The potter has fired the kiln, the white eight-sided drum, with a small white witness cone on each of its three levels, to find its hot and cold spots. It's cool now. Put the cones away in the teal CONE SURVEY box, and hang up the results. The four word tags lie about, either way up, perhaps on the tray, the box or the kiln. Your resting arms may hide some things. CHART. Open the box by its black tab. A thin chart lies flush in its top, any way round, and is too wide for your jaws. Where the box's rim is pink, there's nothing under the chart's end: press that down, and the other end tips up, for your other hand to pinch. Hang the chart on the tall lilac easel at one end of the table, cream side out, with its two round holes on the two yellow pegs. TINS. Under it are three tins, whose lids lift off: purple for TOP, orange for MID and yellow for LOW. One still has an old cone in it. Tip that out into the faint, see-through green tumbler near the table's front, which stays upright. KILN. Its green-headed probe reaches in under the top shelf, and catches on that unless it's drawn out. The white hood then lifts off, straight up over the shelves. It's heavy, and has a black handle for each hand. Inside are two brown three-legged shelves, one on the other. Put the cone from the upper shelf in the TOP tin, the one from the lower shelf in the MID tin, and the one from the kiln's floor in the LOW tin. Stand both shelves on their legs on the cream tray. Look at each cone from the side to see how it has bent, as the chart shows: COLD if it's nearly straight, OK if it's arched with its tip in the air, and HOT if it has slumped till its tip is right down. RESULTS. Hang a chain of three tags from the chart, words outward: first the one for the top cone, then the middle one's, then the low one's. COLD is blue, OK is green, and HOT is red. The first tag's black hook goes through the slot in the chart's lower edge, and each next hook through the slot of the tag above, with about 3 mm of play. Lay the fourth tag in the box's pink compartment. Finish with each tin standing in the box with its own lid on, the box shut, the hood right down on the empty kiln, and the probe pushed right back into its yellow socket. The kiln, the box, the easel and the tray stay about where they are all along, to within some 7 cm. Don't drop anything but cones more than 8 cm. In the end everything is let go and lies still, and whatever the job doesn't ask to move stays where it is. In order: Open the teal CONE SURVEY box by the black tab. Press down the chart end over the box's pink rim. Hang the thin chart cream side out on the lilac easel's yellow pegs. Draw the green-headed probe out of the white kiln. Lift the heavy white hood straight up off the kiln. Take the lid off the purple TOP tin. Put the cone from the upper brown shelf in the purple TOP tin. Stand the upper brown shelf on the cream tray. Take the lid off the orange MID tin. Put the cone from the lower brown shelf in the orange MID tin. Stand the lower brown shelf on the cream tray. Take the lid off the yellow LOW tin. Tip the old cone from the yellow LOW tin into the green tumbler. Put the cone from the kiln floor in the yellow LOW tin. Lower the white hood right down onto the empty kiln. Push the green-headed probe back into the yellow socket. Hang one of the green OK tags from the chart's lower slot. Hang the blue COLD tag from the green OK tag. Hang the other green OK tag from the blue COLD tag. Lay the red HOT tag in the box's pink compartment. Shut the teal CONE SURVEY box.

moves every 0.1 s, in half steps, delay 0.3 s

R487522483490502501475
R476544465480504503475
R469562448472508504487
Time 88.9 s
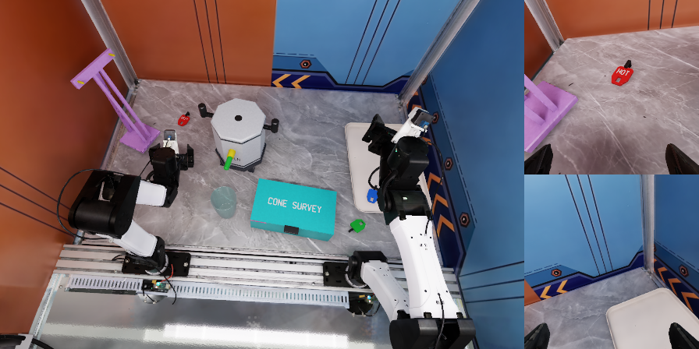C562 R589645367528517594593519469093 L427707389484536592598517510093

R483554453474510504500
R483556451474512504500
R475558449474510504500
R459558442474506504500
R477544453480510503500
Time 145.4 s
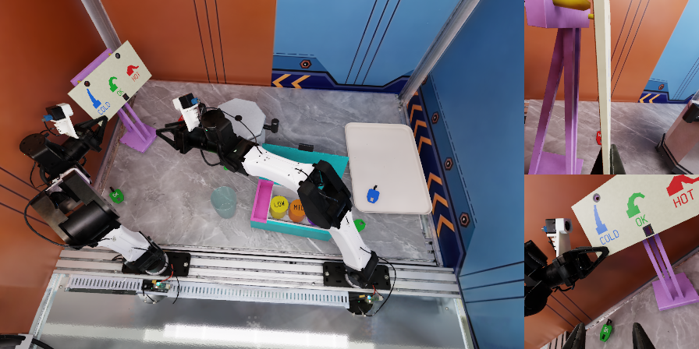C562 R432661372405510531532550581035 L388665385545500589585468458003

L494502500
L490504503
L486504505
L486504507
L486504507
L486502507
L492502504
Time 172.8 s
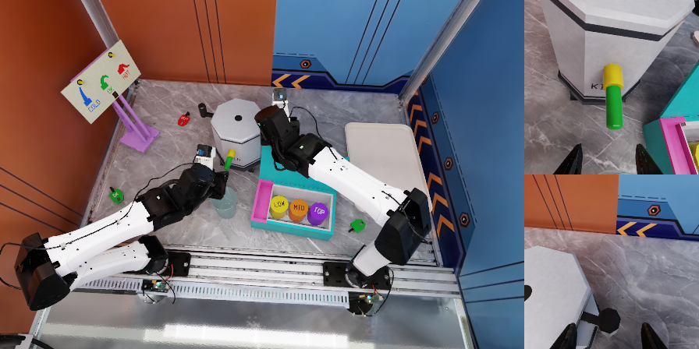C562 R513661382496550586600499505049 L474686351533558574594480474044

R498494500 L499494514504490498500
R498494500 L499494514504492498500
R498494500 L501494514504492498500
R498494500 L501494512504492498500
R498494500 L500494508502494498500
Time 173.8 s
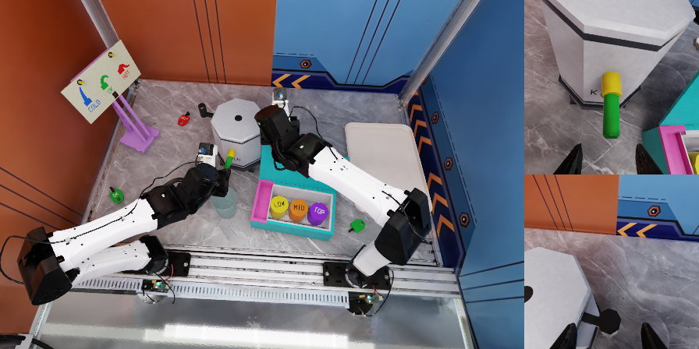C562 R513661382496550587600499505049 L474685353530556577595480477044

L511504513502502498500
L520504527506504496500
L524506533508504494500
L518502525506506494500
L513508517504506496500
L509516514
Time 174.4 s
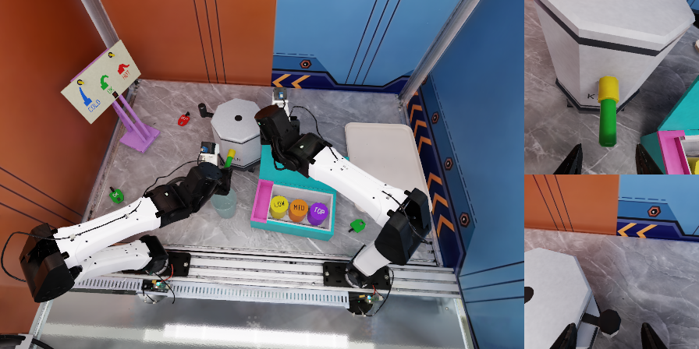C562 R513661382496550587600499505049 L476686356530555578595479478044

L507526512498504504500
L505530510496504504500
L502526504496504504500
L498524504496504504500
L498526504496504504500
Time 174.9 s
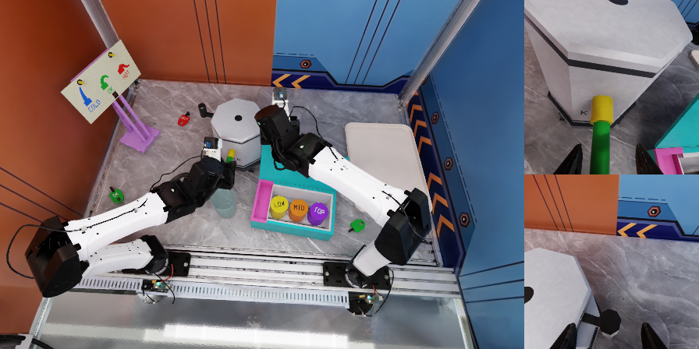C562 R513661382496550587600499505049 L479686360531553579595477478044

L496530506494504506500
L498528502496504506500
L498522498496506504500
L498516496498506504500
L498518494496506504500
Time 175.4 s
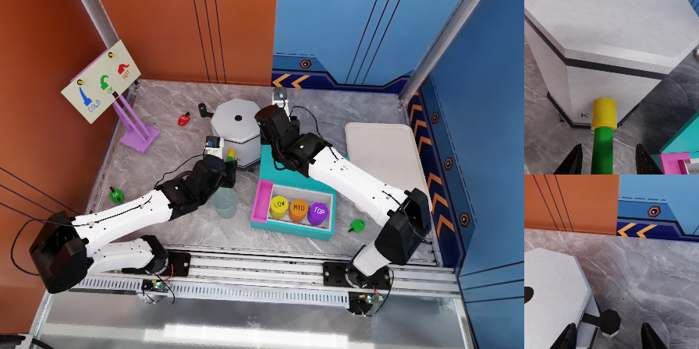C562 R513661382496550587600499505049 L479688362530554579595478478044

L496518494496504504494
L496518494496504504494
L496518494496504504488
L496516494496504502488
L498510496498502502488
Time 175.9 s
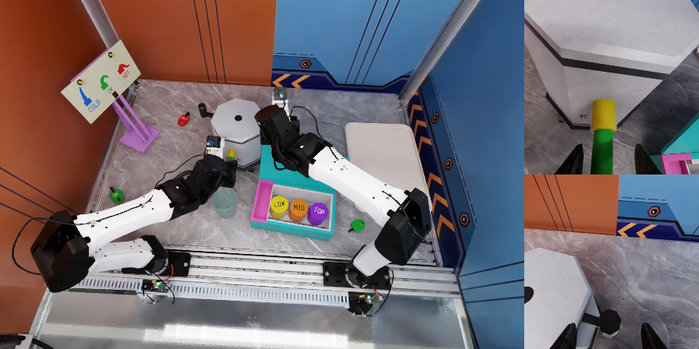C562 R513661382496550587600499505049 L479688362531554578595478477039

L500504498500500500488
L500498498500500500488
L500498500500500500488
L500498500500500500490
L500498500500500500491
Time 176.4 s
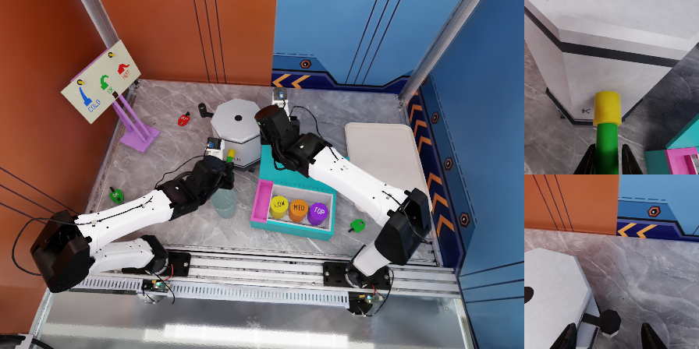C562 R513661382496550587600499505049 L478691361531556577595479476017

L500498500500500500494
L500498500500500500504
hold
hold
hold
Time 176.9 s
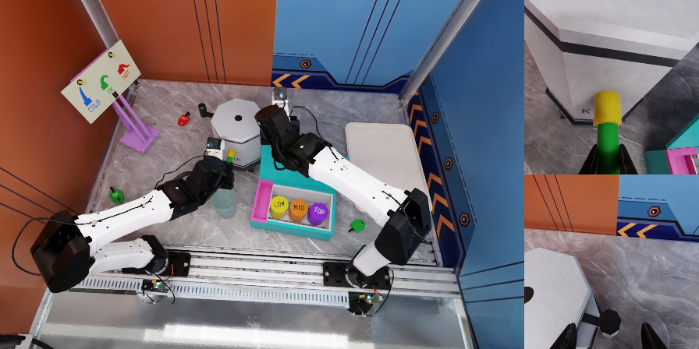C562 R513661382496550587600499505049 L478691361531556577595479476017

hold
L495500488
L489502477500496502500
L484504467
L482506465
L484506475
L487504481
L489504483
L489504481500496498500
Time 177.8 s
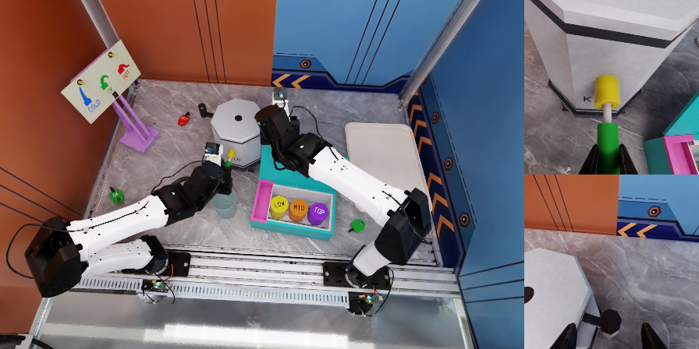C562 R513661382496550587600499505049 L477690356532556577595480475017

L489504483
L491502486
L493502488
L493502488
L493500488
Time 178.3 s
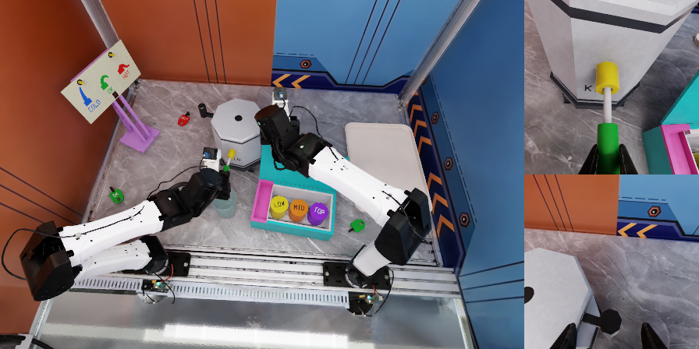C562 R513661382496550587600499505049 L476690353532555577595480475017

L494500492
L496500496
L496500498
L496500498
L496500498
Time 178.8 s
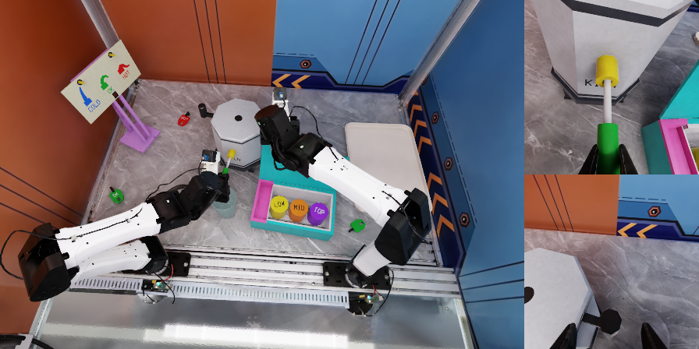C562 R513661382496550587600499505049 L476690351532556577595480476017

hold
hold
hold
hold
hold
hold
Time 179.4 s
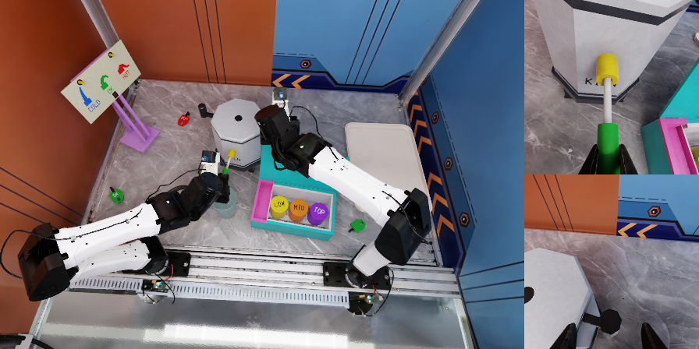C562 R513661382496550587600499505049 L476690350531556577595479476017

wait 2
L498500502500500500526
L498500502500500500526
L500502502500500500517
L502504500
L504504500
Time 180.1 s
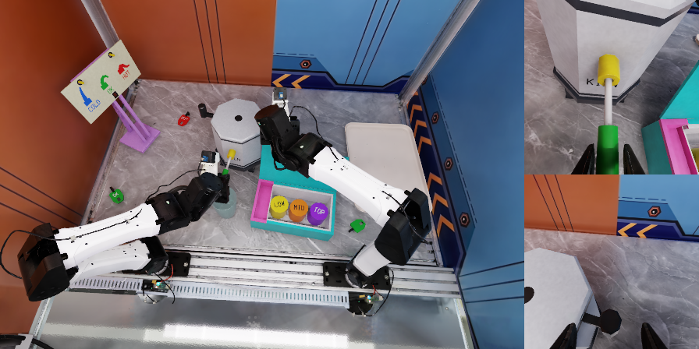C562 R513661382496550587600499505049 L475690351531555578595479477041

L504504500
L504504500
L504504500
L502504498
L502504498
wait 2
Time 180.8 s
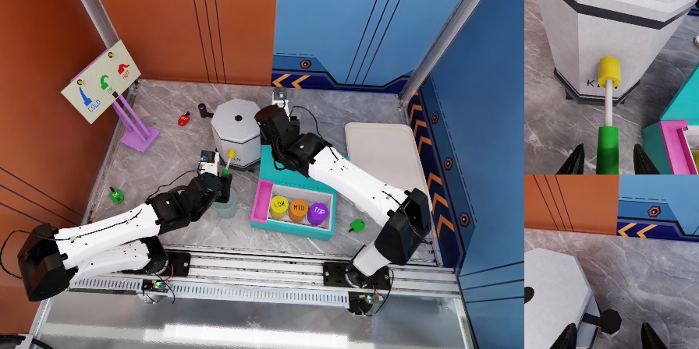C562 R513661382496550587600499505049 L475690351531555578595479477041

R504500504 L486494475496502504500
R507500510 L471486450494502508500
R506500508 L471464444500504502500
R504500508 L471446454506504496500
R504498506 L487444485512514493500
R502498504 L504444508518526493500
R502498504 L520440525523538491509
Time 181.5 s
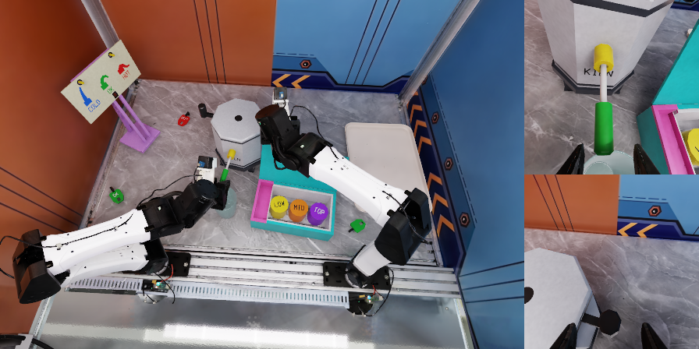C562 R514661383496550587600500505049 L474686343536554576593478472041

R502498504 L530434534529546488509
R502498504 L531432544533548488505
R502498504 L527426550537548486500
L527428544537544486500
L523432547539546486500
